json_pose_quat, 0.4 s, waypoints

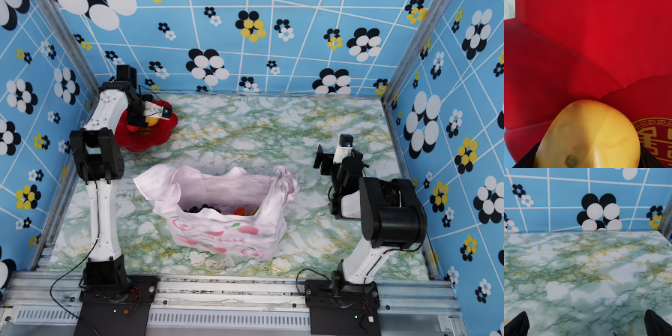R 421 -316 104, 97 -3 -24, -3 -100 0, 92. L 599 340 40, 41 -3 -91, -90 12 -41, 71. Camera -137 -49 900, 52 0 -86, 2 -100 1
{"right": {"position": [0.421, -0.316, 0.104], "rotation": [0.008, 0.788, -0.011, 0.616], "gripper": 0.092}, "left": {"position": [0.599, 0.340, 0.040], "rotation": [0.148, -0.645, 0.735, -0.150], "gripper": 0.071}}

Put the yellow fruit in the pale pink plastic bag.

{"right": {"position": [0.421, -0.317, 0.104]}, "left": {"position": [0.597, 0.340, 0.042], "rotation": [0.145, -0.645, 0.735, -0.147], "gripper": 0.065}}
